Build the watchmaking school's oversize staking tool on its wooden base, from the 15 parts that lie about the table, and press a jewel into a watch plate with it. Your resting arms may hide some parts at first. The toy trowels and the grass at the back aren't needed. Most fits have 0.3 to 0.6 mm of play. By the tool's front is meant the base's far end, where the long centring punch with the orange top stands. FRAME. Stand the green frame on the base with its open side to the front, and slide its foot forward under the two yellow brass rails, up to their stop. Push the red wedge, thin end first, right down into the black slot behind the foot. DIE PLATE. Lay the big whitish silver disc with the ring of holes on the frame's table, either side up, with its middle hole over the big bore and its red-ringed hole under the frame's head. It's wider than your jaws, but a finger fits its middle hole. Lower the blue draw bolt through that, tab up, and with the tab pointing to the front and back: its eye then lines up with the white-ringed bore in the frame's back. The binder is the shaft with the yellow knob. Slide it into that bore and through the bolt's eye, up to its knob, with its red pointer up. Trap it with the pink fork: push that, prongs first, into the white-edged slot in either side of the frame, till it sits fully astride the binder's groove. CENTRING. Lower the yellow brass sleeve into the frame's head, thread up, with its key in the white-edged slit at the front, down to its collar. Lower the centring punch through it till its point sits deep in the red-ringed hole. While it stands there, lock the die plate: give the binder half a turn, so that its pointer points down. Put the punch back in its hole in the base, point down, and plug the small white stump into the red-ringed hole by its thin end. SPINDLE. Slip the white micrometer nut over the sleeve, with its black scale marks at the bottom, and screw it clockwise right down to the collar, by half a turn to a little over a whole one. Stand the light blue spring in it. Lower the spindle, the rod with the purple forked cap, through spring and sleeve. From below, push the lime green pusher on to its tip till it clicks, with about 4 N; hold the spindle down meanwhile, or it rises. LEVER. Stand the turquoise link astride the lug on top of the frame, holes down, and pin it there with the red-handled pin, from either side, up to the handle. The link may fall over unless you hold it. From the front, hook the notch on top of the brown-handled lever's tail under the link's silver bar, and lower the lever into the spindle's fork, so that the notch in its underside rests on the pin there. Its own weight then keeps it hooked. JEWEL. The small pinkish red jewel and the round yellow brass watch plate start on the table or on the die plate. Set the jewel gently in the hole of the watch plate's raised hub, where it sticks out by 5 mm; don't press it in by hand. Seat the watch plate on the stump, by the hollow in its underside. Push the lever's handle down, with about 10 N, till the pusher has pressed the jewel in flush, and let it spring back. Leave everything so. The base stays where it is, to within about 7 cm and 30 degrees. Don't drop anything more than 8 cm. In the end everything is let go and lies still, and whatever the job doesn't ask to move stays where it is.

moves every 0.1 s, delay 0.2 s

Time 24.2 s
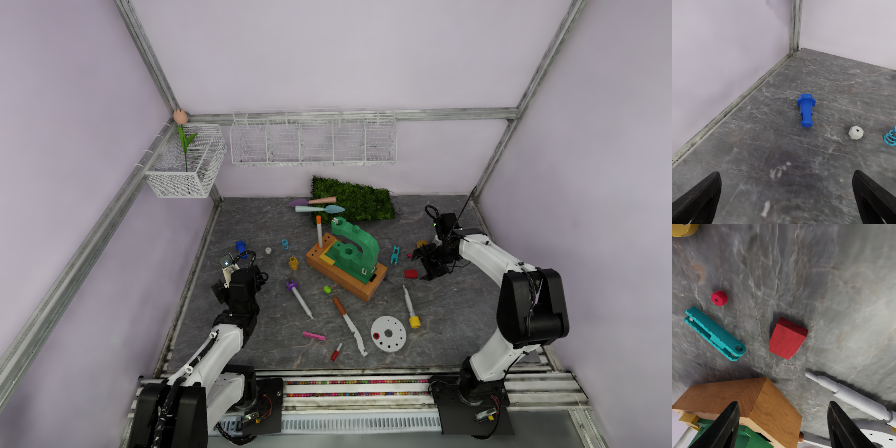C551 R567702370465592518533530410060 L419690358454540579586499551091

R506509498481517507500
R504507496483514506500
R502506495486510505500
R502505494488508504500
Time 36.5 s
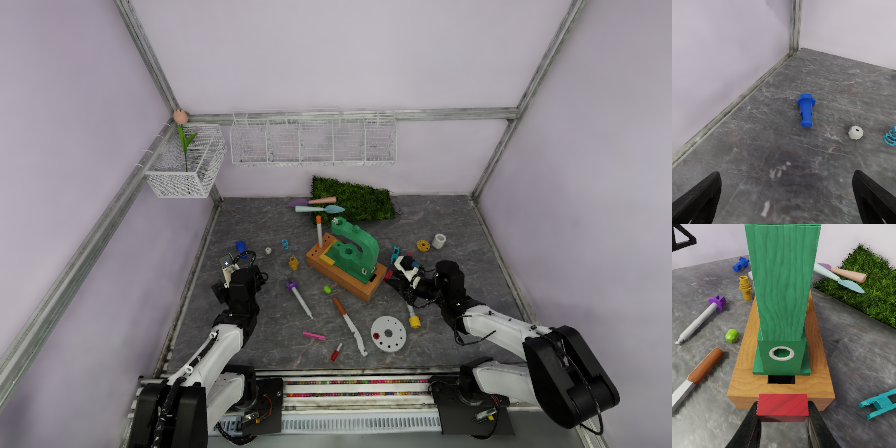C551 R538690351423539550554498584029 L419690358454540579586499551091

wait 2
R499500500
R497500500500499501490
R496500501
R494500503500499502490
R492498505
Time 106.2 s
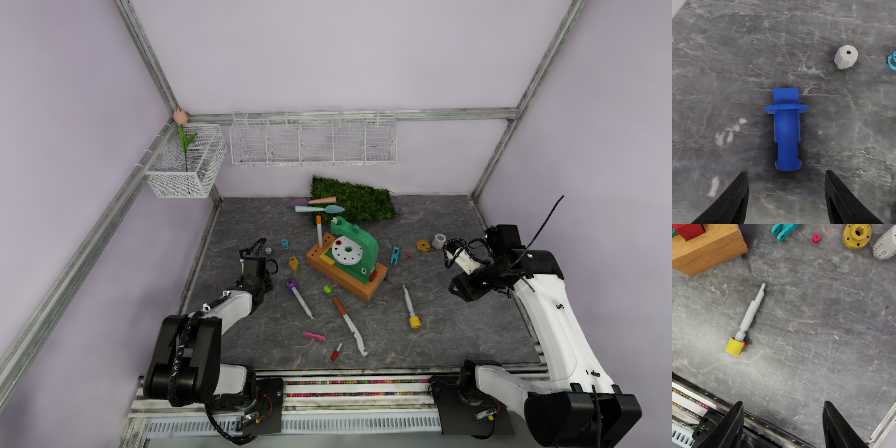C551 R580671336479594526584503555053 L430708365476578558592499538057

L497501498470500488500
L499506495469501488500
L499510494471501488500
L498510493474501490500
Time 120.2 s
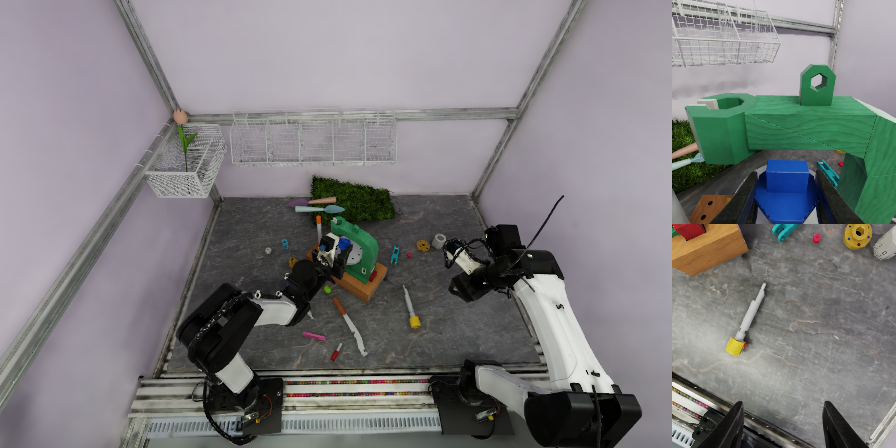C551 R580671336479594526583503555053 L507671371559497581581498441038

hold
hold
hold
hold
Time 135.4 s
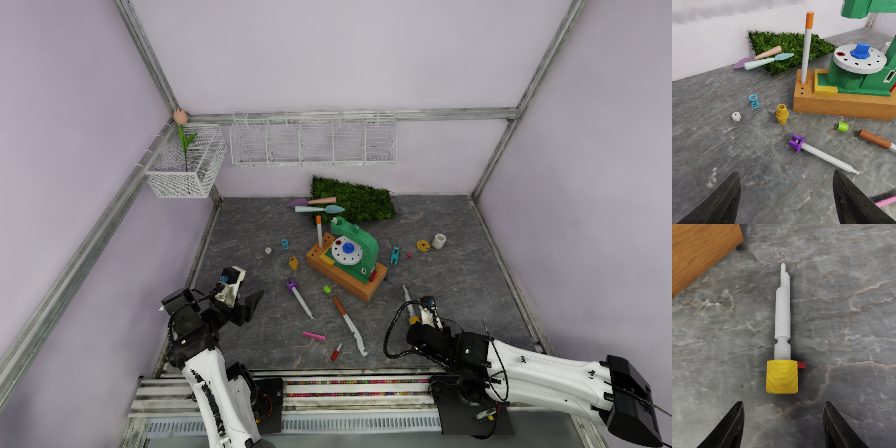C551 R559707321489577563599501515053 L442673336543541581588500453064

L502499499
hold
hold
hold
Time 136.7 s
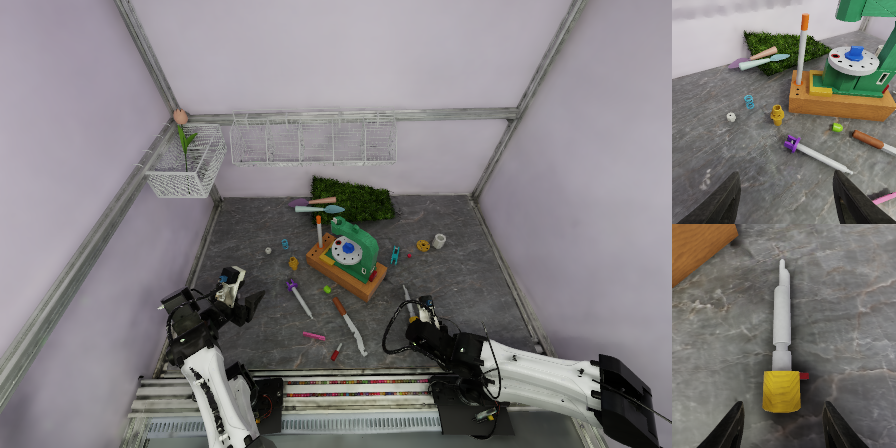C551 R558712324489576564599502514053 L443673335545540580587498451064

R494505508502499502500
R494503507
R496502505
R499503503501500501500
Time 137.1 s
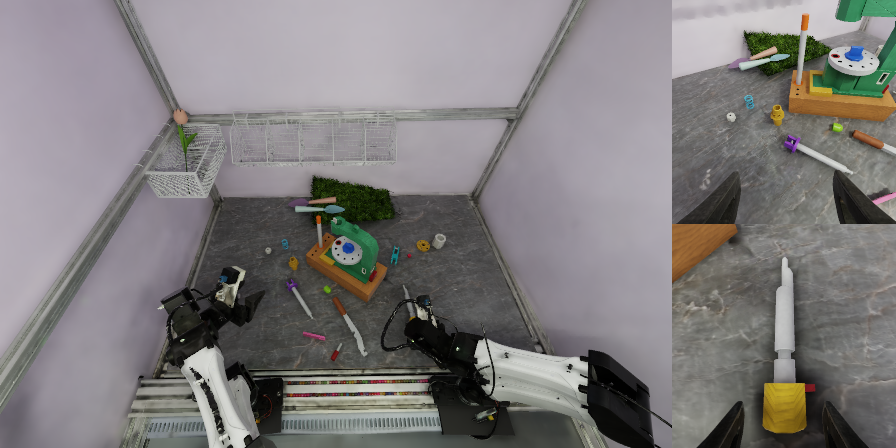C551 R557715326489576564599503515053 L443673335545540580587498451064

R501504502500500500500
R500502503
R499501502
R498500502
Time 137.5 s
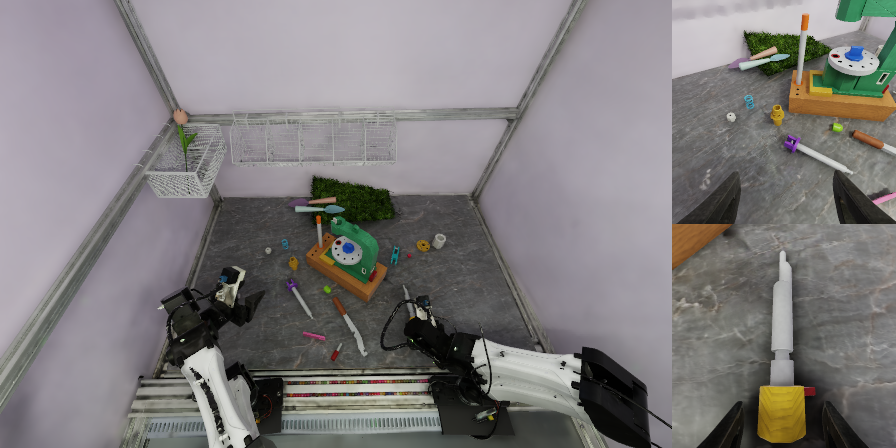C551 R558717326490577563599502514053 L443673335545540580587498451064

R498499502
R498499502
R498499502
R498499501
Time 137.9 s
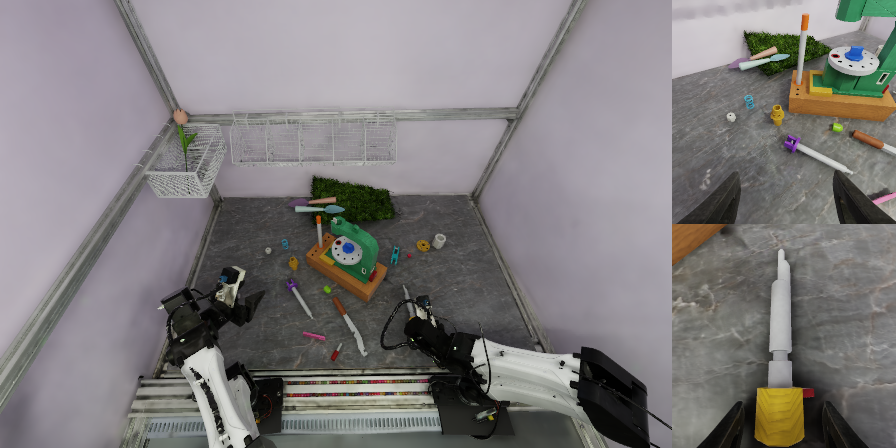C551 R558717326489577563599502514053 L443673335545540580587498451064

hold
hold
hold
R500500500500500499460
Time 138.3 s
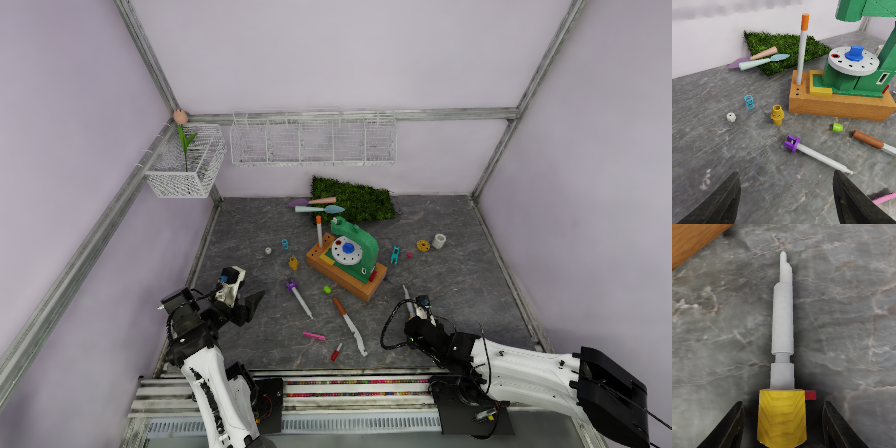C551 R558716326489576564599502515053 L443673335545540580587498451064

R500500500500500499460
R500500500500501500466
R501499500500501500474
R501499501500501500474
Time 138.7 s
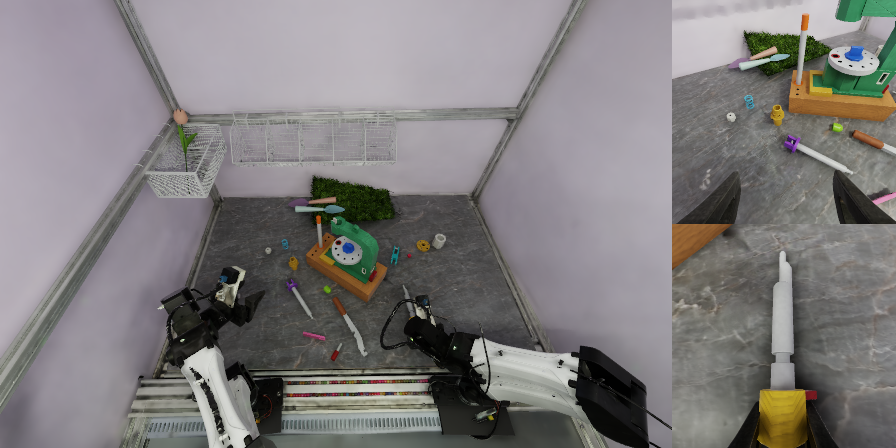C551 R558717326489576564599502515027 L443673335545540580587498451064

R501499500500501499474
hold
hold
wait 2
R504495498498499497490 L501500500499500501500
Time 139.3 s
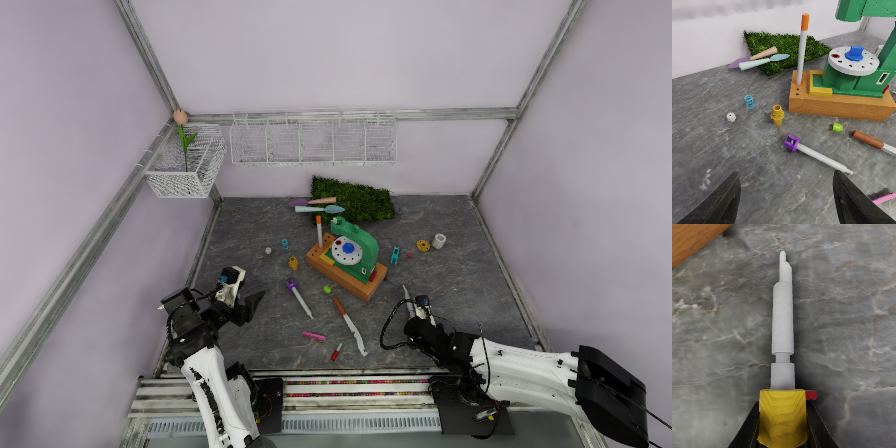C551 R558717326490576564599502514027 L443673335545540580587498451064

R506491495497498495490 L502501499
R502481500498493494490
R495471506500489495490
R487468516503482495490
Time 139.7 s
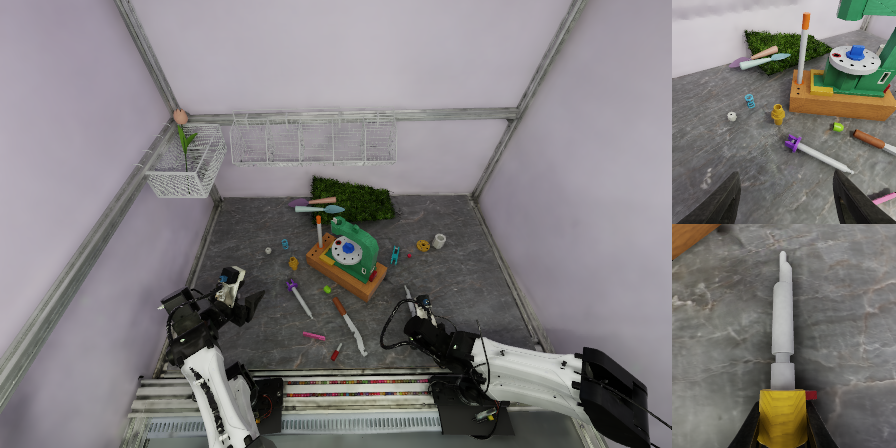C551 R559713326492578562599498516027 L443673335544541580588499452064

R484469523505477493490
R486473525506474490490
R485472527508472489490
R484469530510472490490
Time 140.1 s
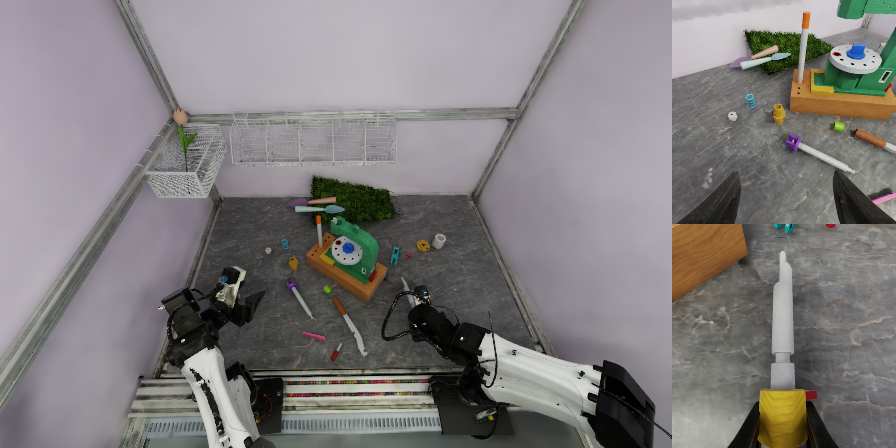C551 R558706331490577563595490528027 L443673335544541580588500452064

R485467531512472490490
R487465532514473489490
R489463532515474489490
R491462532516475488490
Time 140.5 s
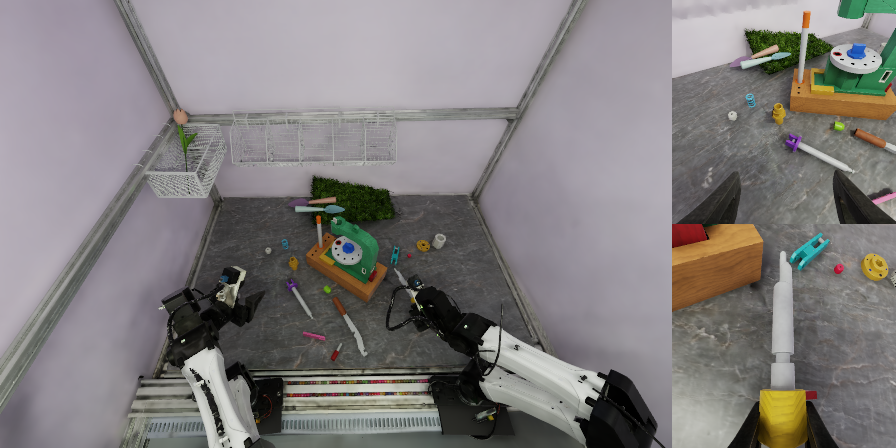C551 R558700338486575564585476546027 L443673335544541580588499452064

R492460533517475488490
R493459532517476487490
R494459531518476487490
R496458530519477487490
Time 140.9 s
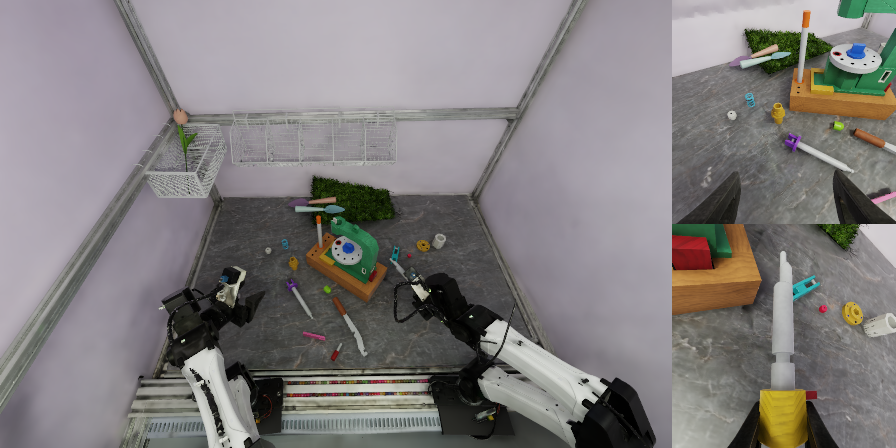C551 R560693345485571569571460558027 L443673335544541580588499452064

R499459529519479486490
R499464520517481488490
R498470512515482490490
R494484494511485495490
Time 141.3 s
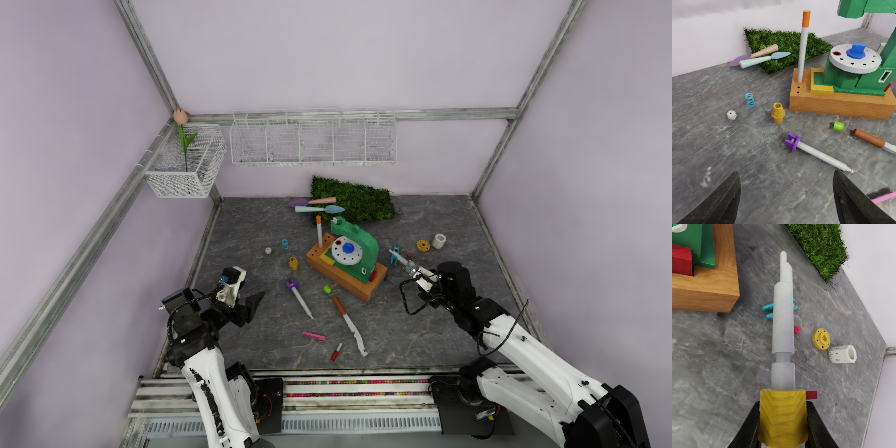C551 R564687352484566574554443562027 L443673335544541580588499452064

R492495480508488500490
R491508470504490503490
R492518469501491503490
R493520473500492503490
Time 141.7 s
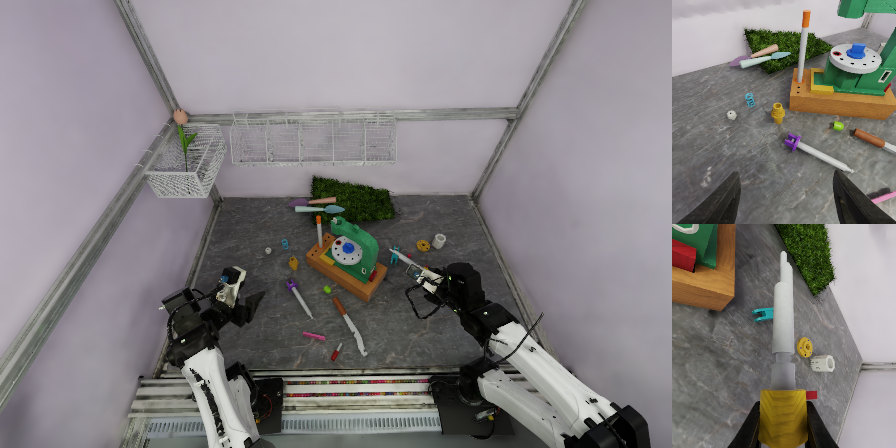C551 R565686346479560577546436562027 L443673335544541580588499452064

R493517479500493503490
R493513483500494504490
R492509486501495504490
R492507489501495504490
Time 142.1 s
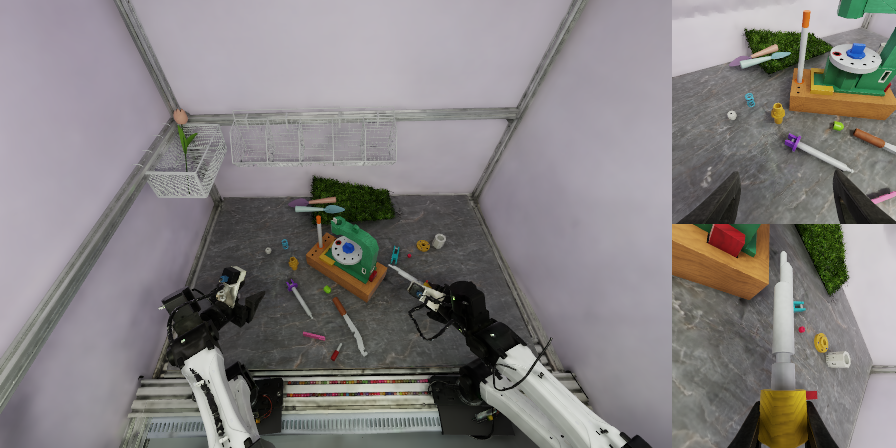C551 R565691339476561576543437564027 L443673335544541580588499452064

R493507492501496504490
R495505494502497504490
R494504493503497505490
R493503493504496505490
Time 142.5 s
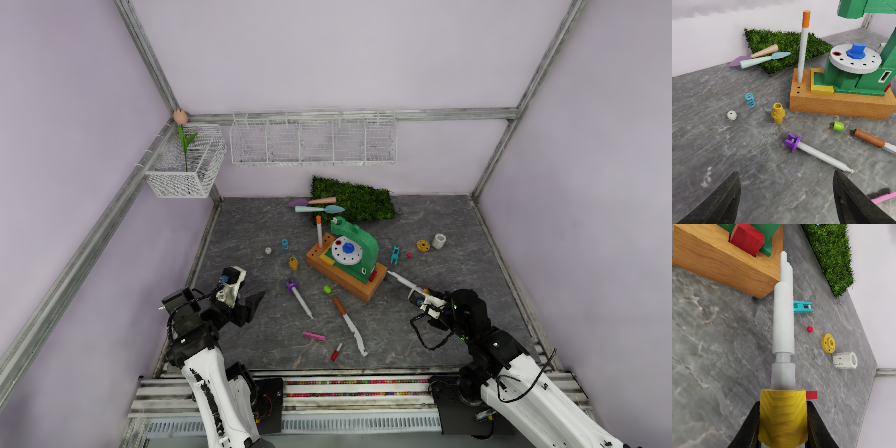C551 R565693336474561575542437565027 L443673335544541580588499452064

R493503493504496505490
R494502496503497504490
R494501498502497504490
R494499500502498503490
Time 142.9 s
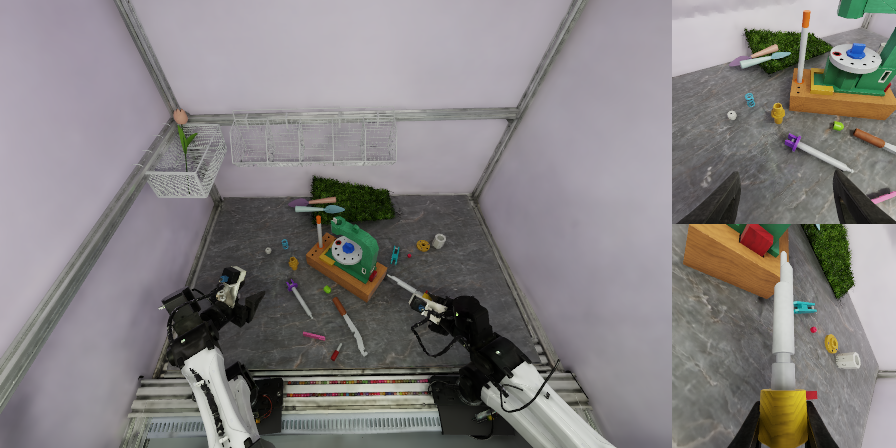C551 R564694334472558576542436564027 L443673335544541580588499452064

R495499501502498503490
R494498501502498503490
R495498501502498504490
R495497502503498503490
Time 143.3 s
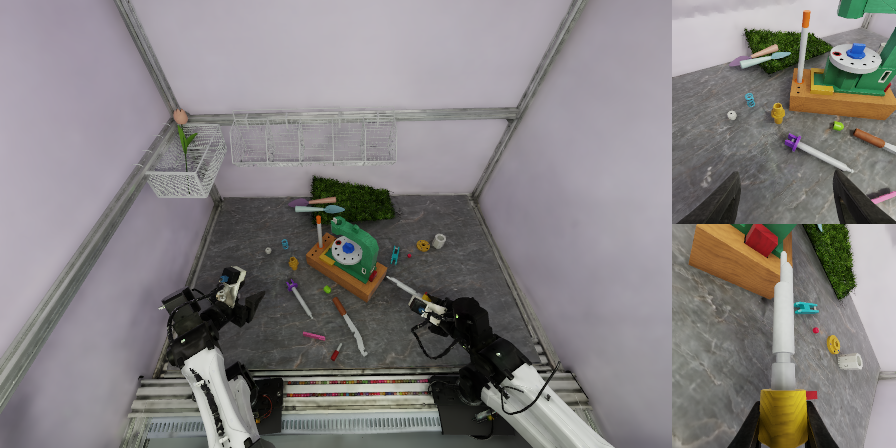C551 R564695333472559576542437565027 L443673335544541580588499452064

R495495502503498503490
R496495502502499503490
R498495502
R499497501
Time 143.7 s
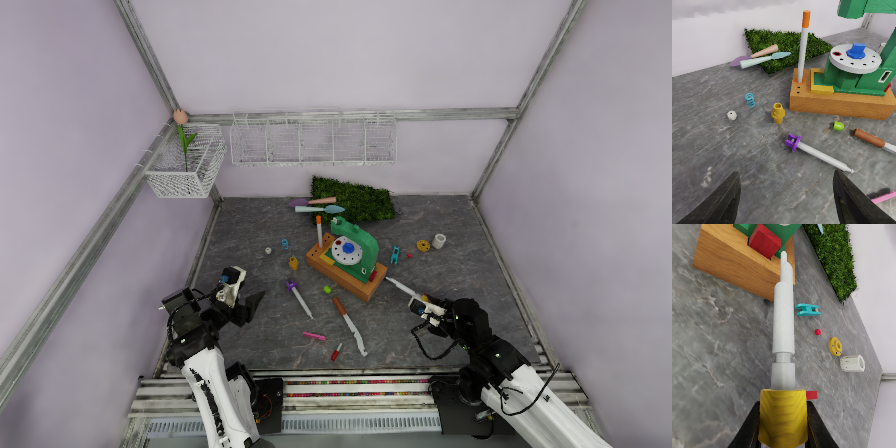C551 R563695333469557576542437565027 L443673335544541580588499452064

R499498500
hold
hold
hold
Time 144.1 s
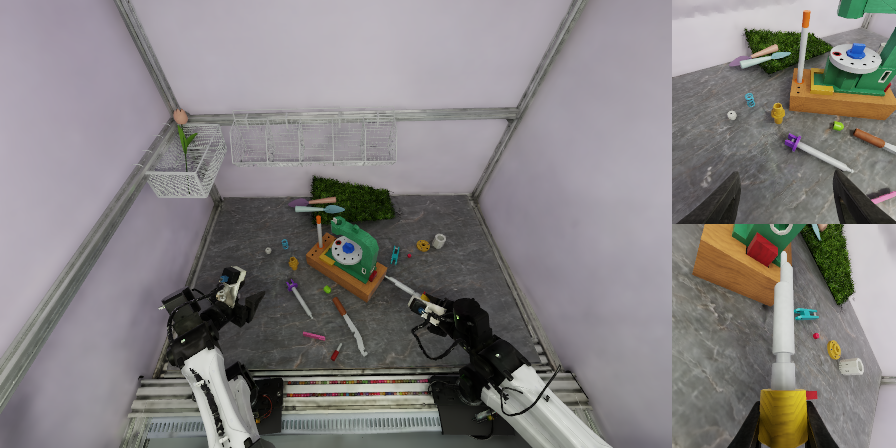C551 R563694334468557576543437565027 L443673335544541580588499452064

R500499501
R500499502501500499490
R498497504
R496496506502500500490
R492495508
R490493510503501501490
R492493509503501501490
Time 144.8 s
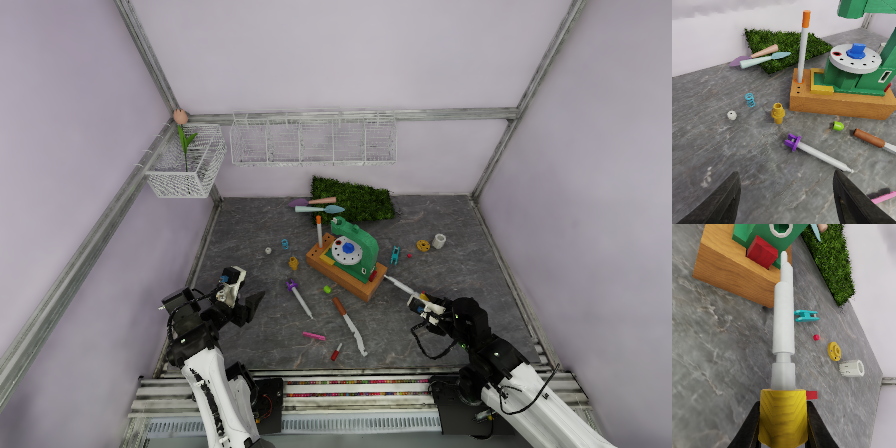C551 R561695334467557576542437565028 L443673335544541580588499452064

R493491510504502501490
R494491510504502501490
R492493509503502500490
R495493508
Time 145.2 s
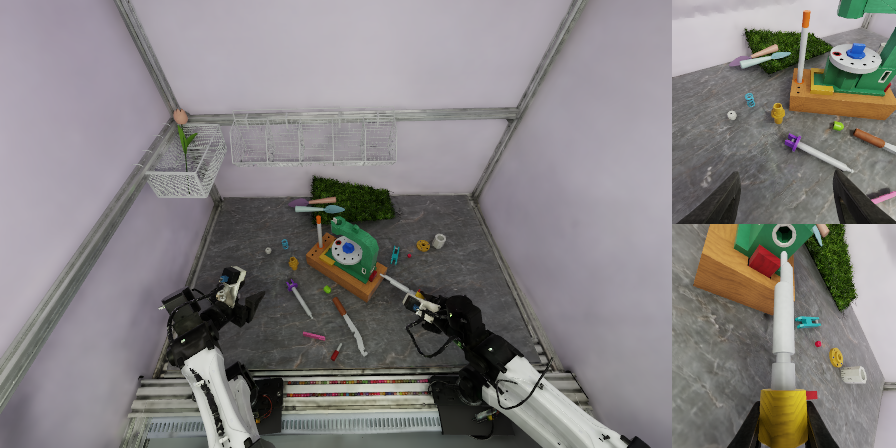C551 R558695336467556576542437565028 L443673335544541580588499452064

R496493507502502500490
R496493508501502500490
R496493507
R495493506
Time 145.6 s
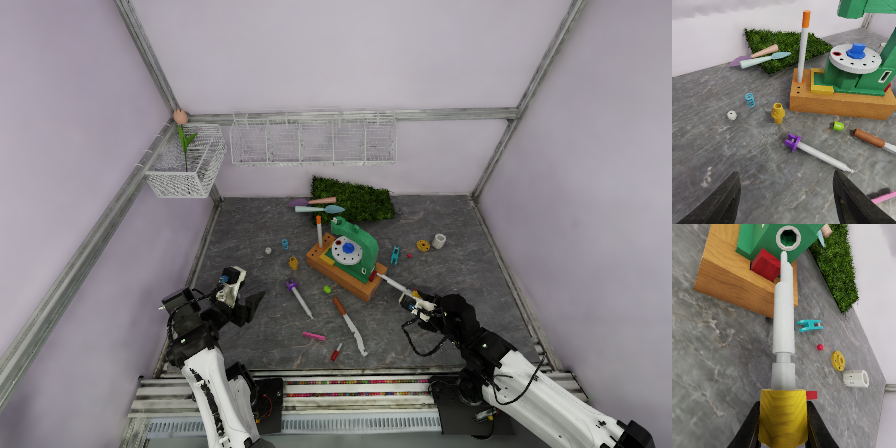C551 R557696337468557575542437566028 L443673335544541580588499452064

R496492505502500500490
R497491505
R498492504
R498491504
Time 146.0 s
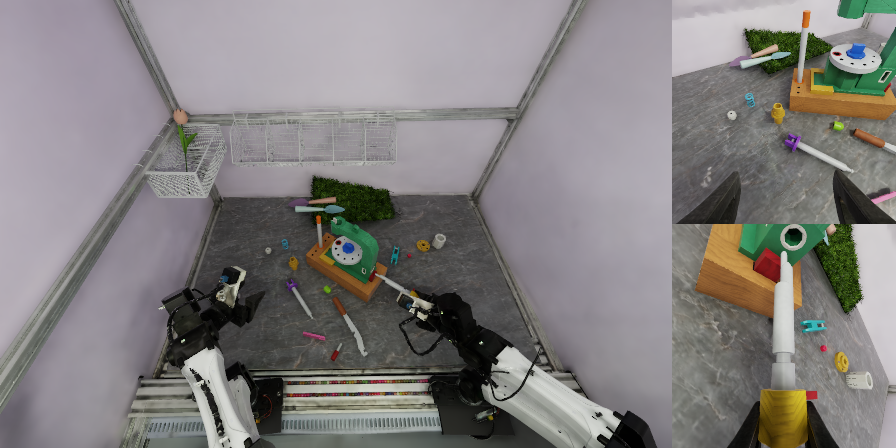C551 R556697337468559574541438567028 L443673335544541580588499452064

R498490504
R498491504
R499491504
R499492503
R500495502
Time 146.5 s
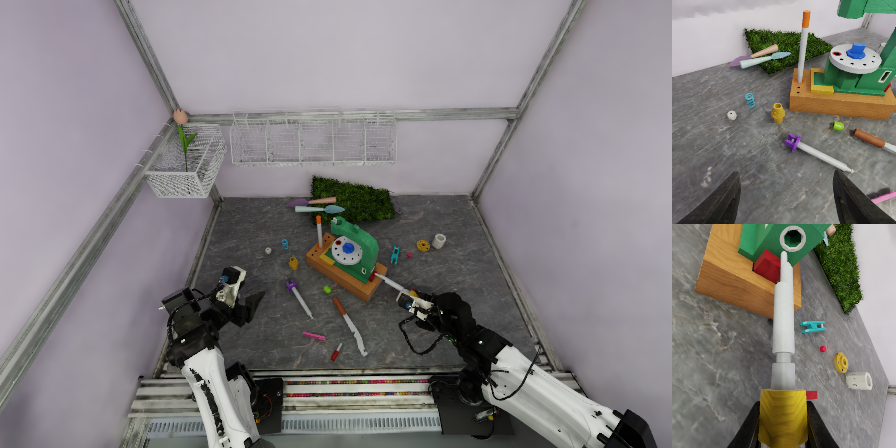C551 R556695338468557575542437566028 L443673335544541580588499452064

hold
hold
hold
hold
